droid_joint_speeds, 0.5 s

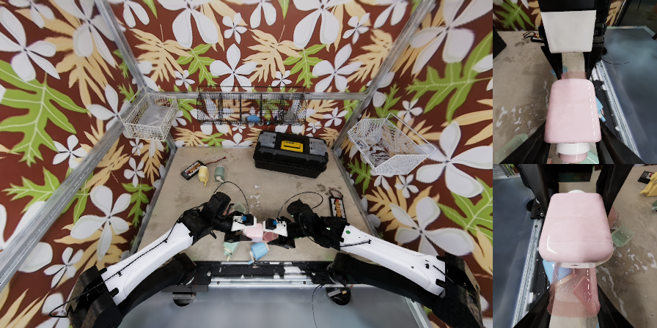R joints 50 61 35 -23 -27 -24, 119 -35 126, 0 73 -69, 100 -5 -6, 53. L joints -39 59 36 -27 42 38, 128 51 155, -8 -81 -58, -100 8 3, 54. Camera -44 63 795, 63 0 -78, 0 -100 0

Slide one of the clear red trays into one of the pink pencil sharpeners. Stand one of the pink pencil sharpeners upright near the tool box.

[0.09, 0.09, 0.05, 0.03, 0.11, 0.04, 0.87, 0.01, 0.01, 0.01, 0.00, 0.01, 0.02, 0.87]
